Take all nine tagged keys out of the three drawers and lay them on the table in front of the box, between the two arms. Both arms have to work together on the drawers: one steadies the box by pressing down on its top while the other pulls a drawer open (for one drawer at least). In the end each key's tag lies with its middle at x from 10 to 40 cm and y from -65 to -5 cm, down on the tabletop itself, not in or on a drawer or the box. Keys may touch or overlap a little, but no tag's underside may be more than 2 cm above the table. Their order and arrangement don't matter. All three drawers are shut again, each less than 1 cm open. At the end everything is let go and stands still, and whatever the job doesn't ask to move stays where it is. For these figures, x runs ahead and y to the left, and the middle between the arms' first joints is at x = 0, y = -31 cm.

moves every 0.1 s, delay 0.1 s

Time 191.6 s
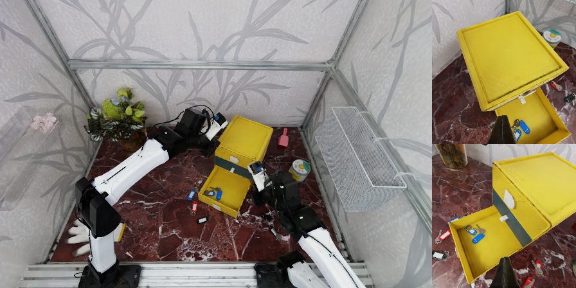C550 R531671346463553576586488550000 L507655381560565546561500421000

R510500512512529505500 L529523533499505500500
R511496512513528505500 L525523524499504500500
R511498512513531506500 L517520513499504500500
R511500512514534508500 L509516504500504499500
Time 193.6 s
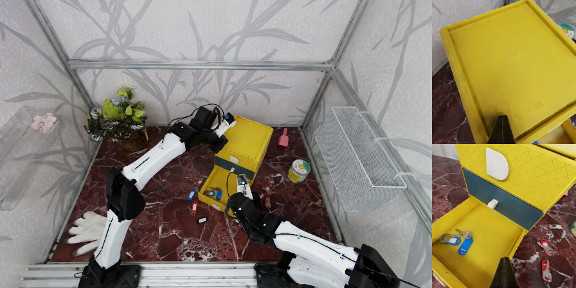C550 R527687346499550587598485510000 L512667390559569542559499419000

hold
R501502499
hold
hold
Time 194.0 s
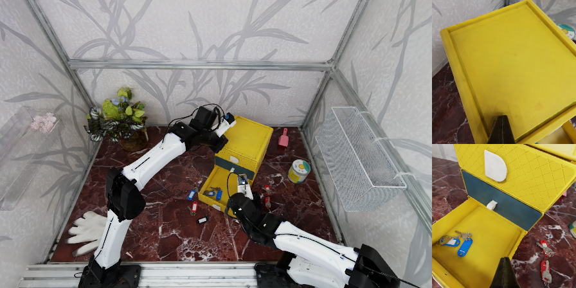C550 R527687346499550587598484510000 L512667390559568542559499419000

hold
R500505507502507502500 L499502500
R501509514505514504500 L499504499
R502513521508519506500 L499506498
R502511523510522508500 L498508497
R503505527513523511500 L496509496
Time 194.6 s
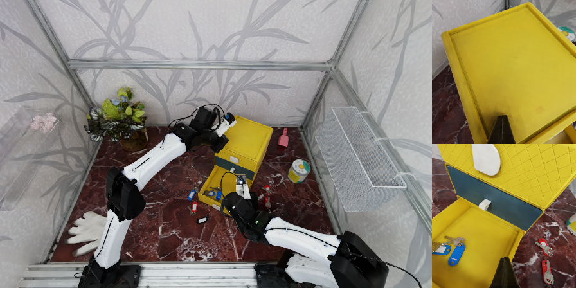C550 R528693351511547588599483496000 L513667391561566544559500419000

R504502530515525513500 L494510494
R506497534514520512500 L493510492497500503500
R509493536513516511500 L492510491496500503500
R512491533510510509500 L492510491496500503500
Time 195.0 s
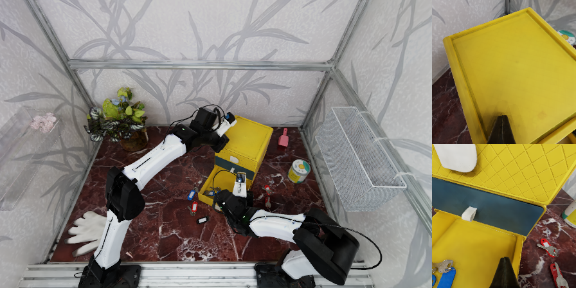C550 R530697358526540588597490476000 L514667392562565545559500419000

R509492529507506507500 L492510491496500504500
R503493521504502504500 L492510491495500504500
R497496514502499503500 L492510491495500504500
R495498512501498502500 L493510491495500504500
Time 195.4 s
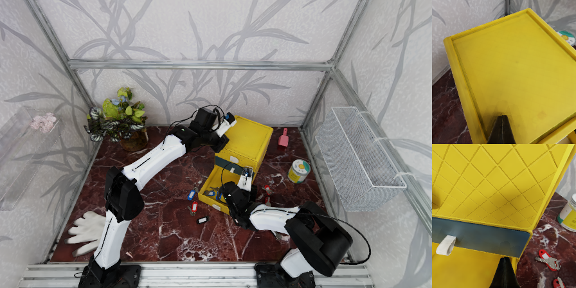C550 R534695364530536588595496470000 L514667392562564545559500419000

R497499514 L493509492496500504500
R500501517 L495508495496500503500
R501500518 L496509498497500502500
R501500520 L497508500497500502500
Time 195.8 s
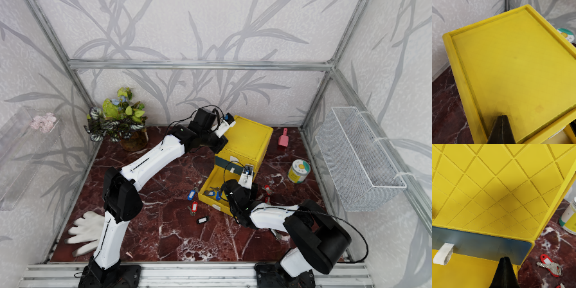C550 R535695367530536588595496469000 L513667390561566545559500419000

R501499520 L497508501498500502500
R502499522 L497508502
R502498523 L497508503
R500498519 L497508503
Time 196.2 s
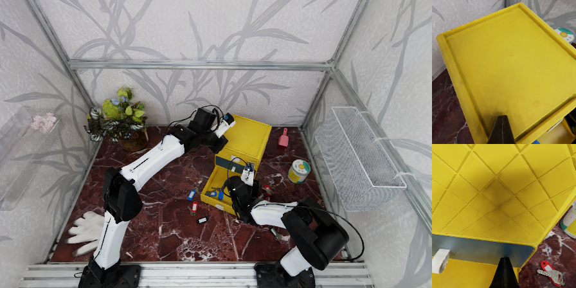C550 R537696370530536588595495470000 L513667390561566544559500419000

R499497519 L498508504
R499497519 L498508504
R499497520 L498508505
R499496519501499503500 L499508506
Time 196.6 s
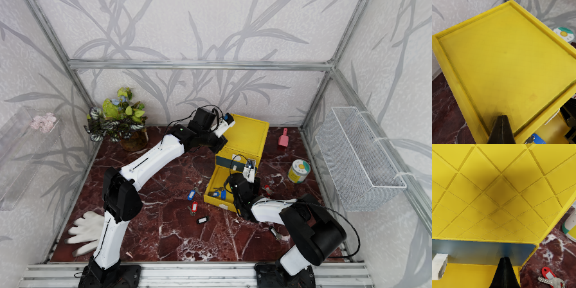C550 R538696373530537588595495470000 L512667390561566544559499419000

R498496519501498503500 L499508506
R498497519501498502500 L499508507
R498497517 L500508507
R497497514 L501508507
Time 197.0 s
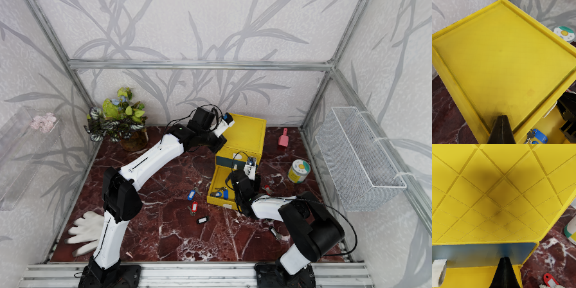C550 R539696376529537588595495470000 L511666390560567544559499419000

R497497512502499503500 L502508507
R497497511502499503500 L502508506
R497497511502499503500 L502508506
R496497509502499503500 L502509504
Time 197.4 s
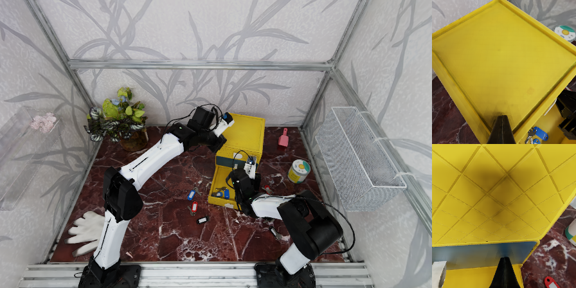C550 R539696377529537588595495471000 L511667391560567544559499419000

R496496506 L502509503
R497497504 L502509501
R497497502 L502508501
R498497502 L502508501
